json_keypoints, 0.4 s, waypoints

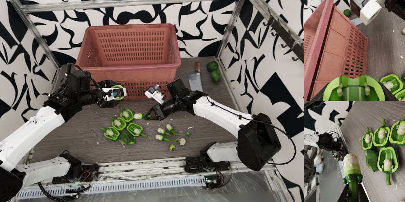R 177 -40 190, -9 87 -48, 59 -34 -73, 12. L 268 75 265, 50 -70 -51, -76 -8 -64, 65. Camera -186 -45 841, 57 -3 -82, -7 -100 -2
{"right": {"points": [187.3, -144.5, 247.6, 166.9, -34.5, 201.4, 186.1, -45.5, 177.9]}, "left": {"points": [208.0, 159.3, 325.7, 235.8, 71.6, 237.7, 300.7, 78.7, 292.3]}}

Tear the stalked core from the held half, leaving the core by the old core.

{"right": {"points": [153.1, -149.3, 235.3, 157.1, -47.8, 170.6, 168.3, -58.4, 157.9]}, "left": {"points": [217.3, 150.4, 382.0, 247.4, 65.0, 293.1, 314.2, 81.2, 338.3]}}
